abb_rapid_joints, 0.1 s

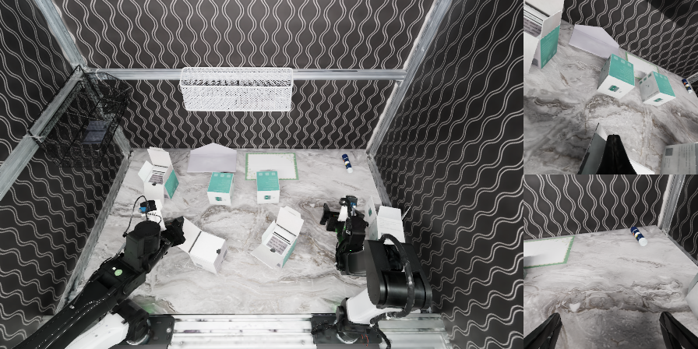R joints -5 88 14 58 -1 4, 368 -335 96, 96 -7 -28, -9 -99 -7, 92. L joints -31 41 27 -12 -14 -40, 268 195 188, 87 -23 -43, 2 -87 49, 0. Camera -123 -47 895, 63 -1 -78, -1 -100 1
T_ROB_R: MoveAbsJ [-5.0,87.9,13.8,58.3,-1.0,4.1], vmax, fine, tool0;
T_ROB_R: g_MoveTo 92.4;
T_ROB_L: MoveAbsJ [-31.4,40.8,26.6,-11.9,-14.2,-39.8], vmax, fine, tool0;
T_ROB_L: g_MoveTo 0.0;

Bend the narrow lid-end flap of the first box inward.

T_ROB_L: MoveAbsJ [-31.0,42.2,26.2,-10.6,-13.9,-37.5], vmax, fine, tool0;
